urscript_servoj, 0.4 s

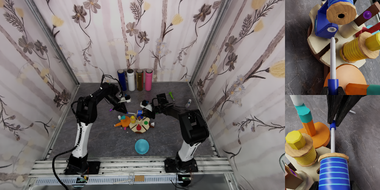R joints 16 99 56 -13 -51 -49, 330 -73 107, 12 85 -52, 99 -14 -1, 36. L joints -17 137 117 -87 51 77, 352 59 91, -42 -66 -63, -88 13 45, 12. Camera -141 -59 877, 64 -1 -77, -2 -100 0
servoj([0.2740, 1.7317, 0.9750, -0.2233, -0.8979, -0.8554]) # right
rq_move(164) # right
servoj([-0.2983, 2.3915, 2.0429, -1.5266, 0.8844, 1.3460]) # left
rq_move(225) # left

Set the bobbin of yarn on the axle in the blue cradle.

servoj([0.2700, 1.7688, 0.9550, -0.1710, -0.9005, -0.8608]) # right
rq_move(255) # right
rq_move(255) # left
